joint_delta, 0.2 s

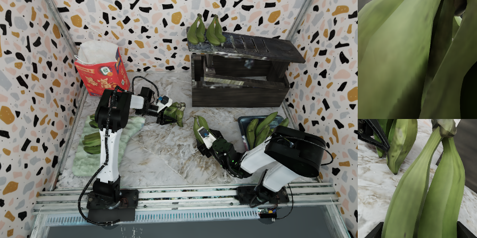R joints 55 90 11 53 29 -8, 253 -86 67, 85 36 -37, 49 -81 33, 74. L joints -14 134 81 -20 77 69, 382 43 48, -16 -96 -22, -99 15 7, 60. Camera -179 46 851, 56 -2 -83, -3 -100 0

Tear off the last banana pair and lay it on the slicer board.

R503482508538512498493 L500500500500500500494
